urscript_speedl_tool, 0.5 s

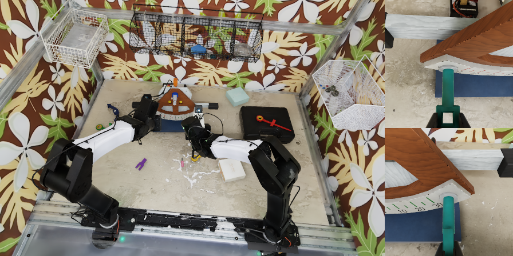R 41 771 555, -2 52 86, 100 0 2, 9. L -153 755 556, 5 74 67, 100 -6 0, 22. Camera 876, 2 82 57, 100 -3 0

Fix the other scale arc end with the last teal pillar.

speedl(in_tool([0.002, -0.001, -0.003, 0.02, -0.02, -0.01]), a=5) # right
rq_move(255) # right
speedl(in_tool([-0.002, -0.008, 0.001, -0.47, 0.00, -0.43]), a=5) # left
rq_move(255) # left
